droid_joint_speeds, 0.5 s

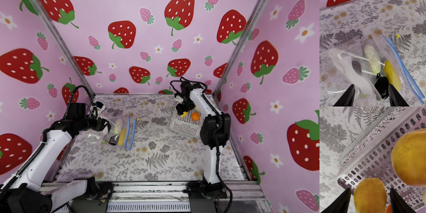R joints 11 123 115 -76 -3 -19, 435 -220 142, 12 5 -99, 49 -87 1, 64. L joints 3 69 59 -41 13 17, 326 277 201, 59 -21 -78, -35 -94 -1, 50. Camera -51 -55 796, 64 0 -77, -1 -100 0

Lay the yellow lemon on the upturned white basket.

[-0.01, -0.04, 0.42, -0.38, -0.01, 0.00, 0.31, 0.00, 0.00, 0.00, 0.00, 0.00, 0.00, 0.47]
